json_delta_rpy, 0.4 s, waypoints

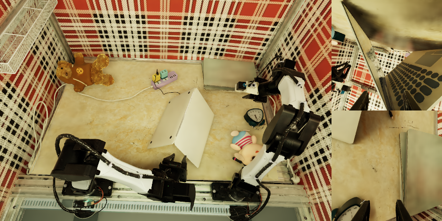R 401 -366 173, 41 39 -83, 91 -6 42, 34. L 106 -63 115, 84 -32 -43, 24 94 -24, 43. Camera -161 3 892, 53 -1 -85, 3 -100 3

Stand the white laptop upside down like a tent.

{"right": {"position": {"x": 0.1, "y": -0.1, "z": 0.1}}, "left": {"position": {"x": -2.6, "y": -12.7, "z": 33.0}, "rotation": {"roll": -5.7, "pitch": 0.2, "yaw": 1.6}, "grip": 0.46}}
